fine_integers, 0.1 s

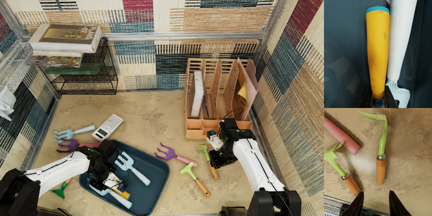R 225 -290 105, 9 10 -99, 30 -95 -7, 39. L 171 171 27, -10 -14 -99, -86 50 2, 16. Camera -115 -55 899, 63 -1 -78, -3 -100 -1
22477,-28971,10505,-30169,-4550,-1521,3919,17131,17110,2727,14886,-25891,1022,1640

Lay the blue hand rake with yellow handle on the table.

22478,-28971,10505,-30169,-4549,-1521,4014,16858,17139,2116,14951,-25769,983,0
